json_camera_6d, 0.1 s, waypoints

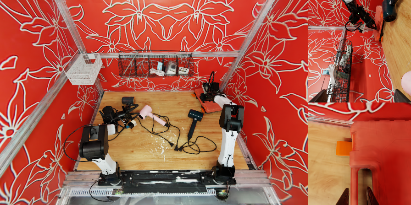R 420 -48 1089, -11 -2 99, 99 -13 10, 20. L -114 49 836, 91 -32 27, 1 66 75, 85. Camera 877, -1 -65 -76
{"right": {"position": [0.420, -0.048, 1.089], "rotation": [-0.126, -0.992, -0.029, 0.986, -0.128, 0.103], "gripper": 0.020}, "left": {"position": [-0.114, 0.049, 0.836], "rotation": [0.421, 0.682, -0.598, 0.005, 0.658, 0.753], "gripper": 0.085}}

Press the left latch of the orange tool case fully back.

{"right": {"position": [0.418, -0.057, 1.087], "rotation": [-0.127, -0.990, -0.063, 0.984, -0.134, 0.118], "gripper": 0.020}, "left": {"position": [-0.113, 0.050, 0.836], "rotation": [0.423, 0.679, -0.600, 0.005, 0.660, 0.751], "gripper": 0.085}}
